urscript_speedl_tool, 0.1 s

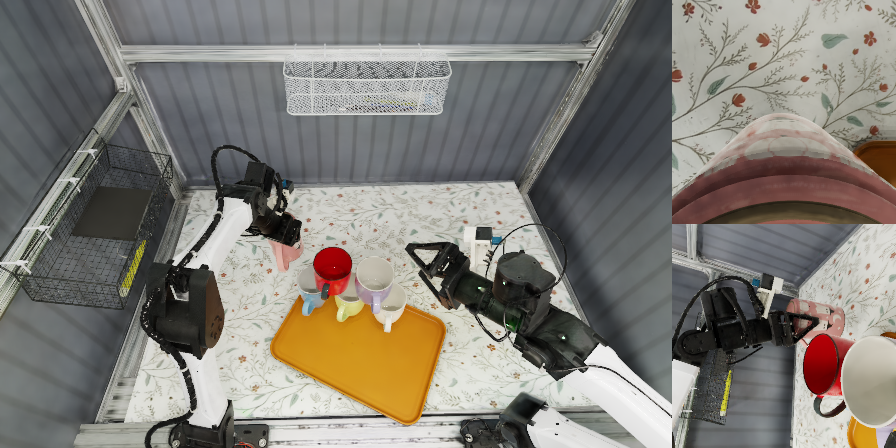R 152 567 364, -69 25 68, 39 92 6, 97. L -144 734 563, 22 91 35, 91 -7 -40, 87. Camera 882, -1 78 63, 100 1 0

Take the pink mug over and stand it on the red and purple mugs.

speedl(in_tool([-0.002, -0.014, 0.022, 0.10, -0.08, 0.01]), a=5) # right
rq_move(0) # right
speedl(in_tool([0.059, 0.002, -0.052, -0.07, 0.31, -0.27]), a=5) # left
rq_move(134) # left
